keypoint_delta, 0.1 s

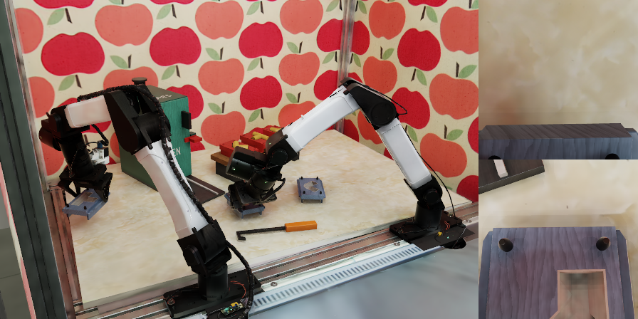R 17 605 1098, -30 77 56, 90 3 44, 78. L -391 556 1045, 7 97 25, 98 -1 -22, 78. Camera 632, 0 40 92, 100 0 0

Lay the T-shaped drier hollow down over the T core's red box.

R502502499514502509496497499 L500500500490500502510500498
